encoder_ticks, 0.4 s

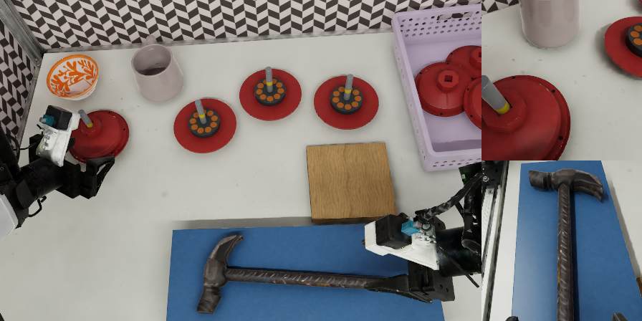R joints 17 65 50 -53 -51 -62, 185 -113 189, 1 81 -59, 100 -2 -1, 54. L joints 23 93 49 -3 38 33, 400 365 103, 73 -36 -58, -43 -90 2, 90. Camera -3 -6 847, 46 11 -88, 6 -99 -10
2237,2785,2620,1450,1471,1347,54,2310,3104,2603,2019,2485,2420,90

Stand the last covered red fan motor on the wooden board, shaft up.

2237,2785,2620,1450,1471,1347,55,2362,3114,2630,2018,2494,2418,90
